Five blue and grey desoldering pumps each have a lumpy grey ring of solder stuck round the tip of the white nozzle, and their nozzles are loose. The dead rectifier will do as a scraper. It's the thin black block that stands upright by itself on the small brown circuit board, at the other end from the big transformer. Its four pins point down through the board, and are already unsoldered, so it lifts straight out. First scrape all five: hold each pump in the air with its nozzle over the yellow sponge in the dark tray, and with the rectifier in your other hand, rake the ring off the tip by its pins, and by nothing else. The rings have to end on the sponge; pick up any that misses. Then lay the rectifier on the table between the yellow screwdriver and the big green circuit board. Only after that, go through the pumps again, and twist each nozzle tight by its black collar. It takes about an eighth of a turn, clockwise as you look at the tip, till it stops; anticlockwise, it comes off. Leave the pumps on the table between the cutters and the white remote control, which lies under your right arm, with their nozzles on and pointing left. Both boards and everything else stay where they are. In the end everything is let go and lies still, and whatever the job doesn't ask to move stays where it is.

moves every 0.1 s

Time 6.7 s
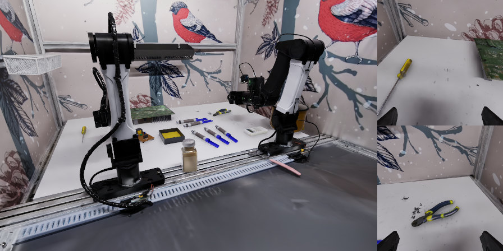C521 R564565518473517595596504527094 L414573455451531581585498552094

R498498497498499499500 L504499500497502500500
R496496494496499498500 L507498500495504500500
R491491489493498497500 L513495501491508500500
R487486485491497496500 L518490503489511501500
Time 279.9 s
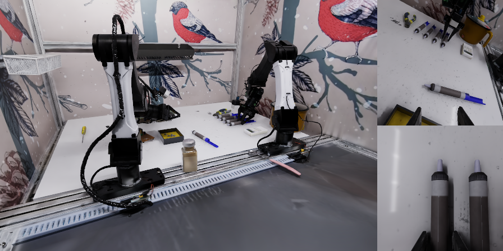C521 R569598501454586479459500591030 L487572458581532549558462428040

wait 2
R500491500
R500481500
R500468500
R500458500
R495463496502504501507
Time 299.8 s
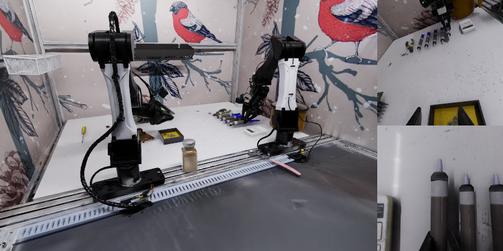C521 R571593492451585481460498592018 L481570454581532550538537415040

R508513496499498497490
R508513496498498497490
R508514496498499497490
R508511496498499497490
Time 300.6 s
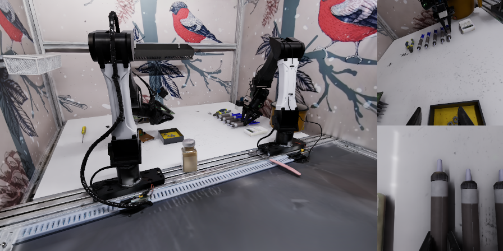C521 R571596492451585482460496592018 L481570454581532550538537415040

R507505494497499497490
R506504494497499497490
R505502495497499498490
R503501495
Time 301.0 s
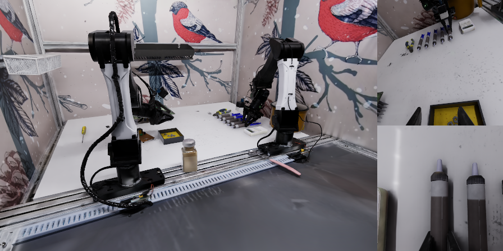C521 R573598491453586480459499591018 L481570454581532550538537415040

R501500497
hold
hold
hold
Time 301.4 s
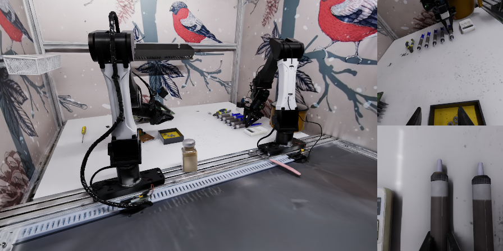C521 R573598490454586479459501591018 L481570454581532550538537415040

hold
R499499502
R499499502
R499499502
R499499502
R499499502
R499499502
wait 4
R500500500
R500501500
R500501500501500500514
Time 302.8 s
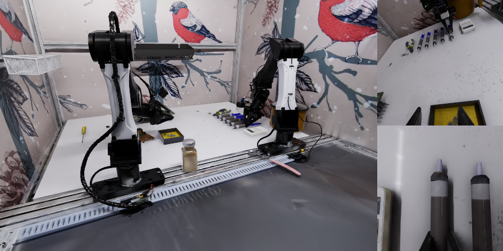C521 R573598491454586479459500591018 L481570454581532550538537415040

R500501500501500500514
R500501500501500500512
hold
hold
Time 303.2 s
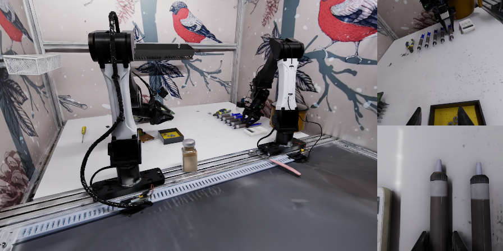C521 R573598491454586479459500591030 L481570454581532550538537415040

hold
R500491499
R500481498
R500468498
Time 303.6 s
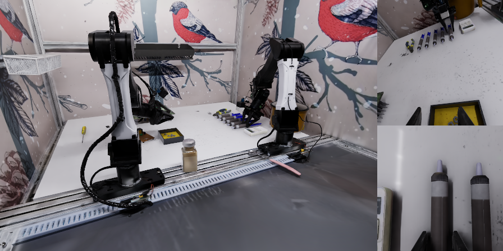C521 R573596490454586479459500591030 L481570454580532550538537415040

R500457500
R498457506
R496464506
R493464510
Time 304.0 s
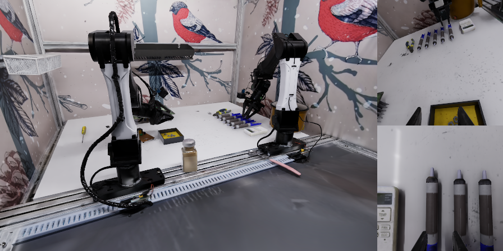C521 R573585494454587482459497591030 L481570454580532550538537415040

R491460514496500500500
R487453520497500500500
R486453520495501500500
R487459514493501500500
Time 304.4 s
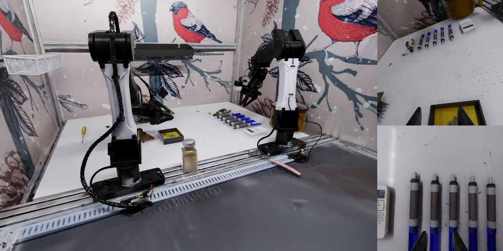C521 R570571504454587485458493591030 L481570454580532550538537415040

R488465509492501500500
R492478500492501500500
R495489495492501500500
R497497492493501500500
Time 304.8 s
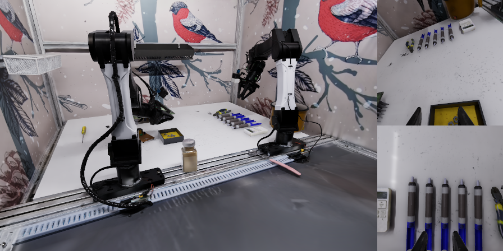C521 R568564506454587482459496591030 L481570454580532550538537415040

R497499494494501500500
R497498497496501501500
R497498498497501501500
R497498499
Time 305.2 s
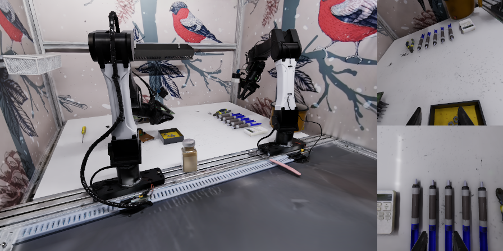C521 R568564505454586480459500591030 L481570454580532550538537415040

R498498500
hold
hold
hold
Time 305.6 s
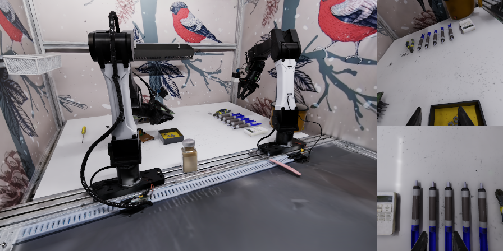C521 R567564505453586479460500591030 L481570454580532550538537415040

hold
hold
hold
hold
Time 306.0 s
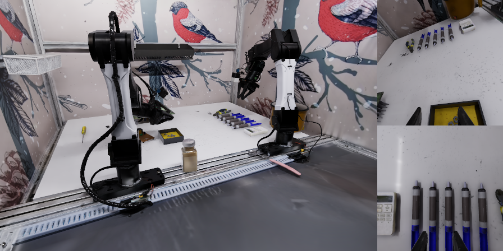C521 R567564505453586479460500591030 L481570454580532550538537415040

hold
hold
hold
hold
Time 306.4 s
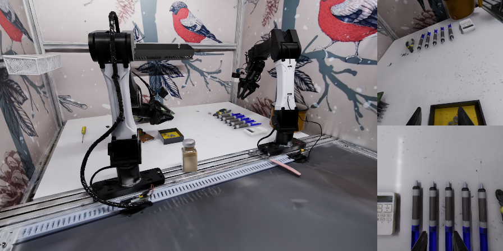C521 R567564505453586479460500591030 L481570454580532550538537415040

hold
hold
hold
hold
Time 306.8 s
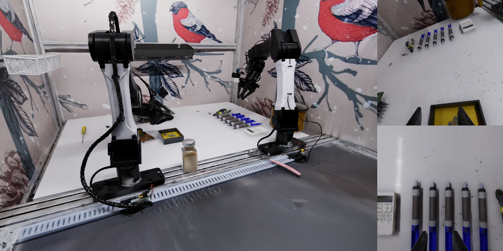C521 R567564505453586479460500591030 L481570454580532550538537415040

done
